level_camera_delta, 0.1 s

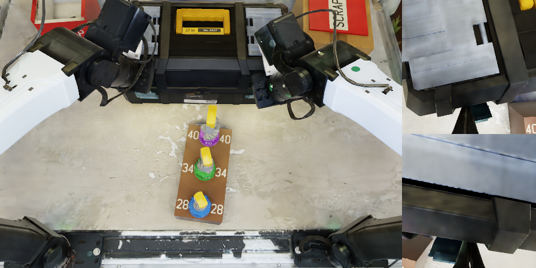R 161 586 322, -3 92 39, 98 -6 20, 0. L -122 549 340, 9 87 48, 98 2 -21, 0. Camera 721, 2 94 35, 100 -2 0

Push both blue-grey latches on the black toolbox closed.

R487478515514499509500 L510502505506499496500
